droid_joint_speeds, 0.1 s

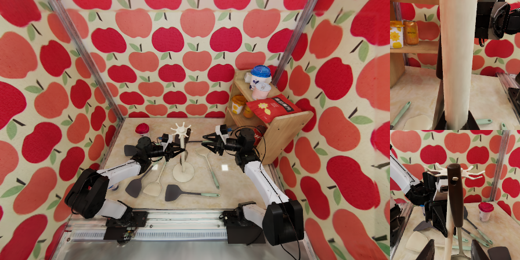R joints 8 67 47 20 -70 1, 268 -100 347, 17 98 0, 98 -17 -1, 36. L joints -25 84 39 45 55 -4, 280 13 262, 14 -99 0, -99 -14 5, 18. Camera -129 -48 903, 64 -1 -77, -1 -100 0

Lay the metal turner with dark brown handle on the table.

[0.23, 0.13, 0.10, -0.03, 0.22, -0.17, 0.59, 0.00, 0.00, 0.00, 0.00, 0.00, 0.00, 0.86]
